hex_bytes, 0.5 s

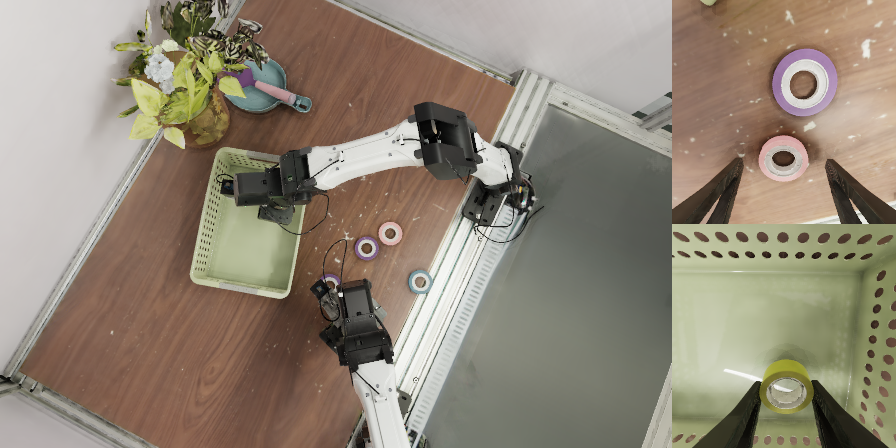R -146 900 192, -33 94 4, 15 1 99, 48. L 23 916 -58, -13 98 14, 73 0 69, 85. Camera 942, 0 99 16, 100 0 0

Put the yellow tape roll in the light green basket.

7E2802838806802803F917ED80583880080080020F
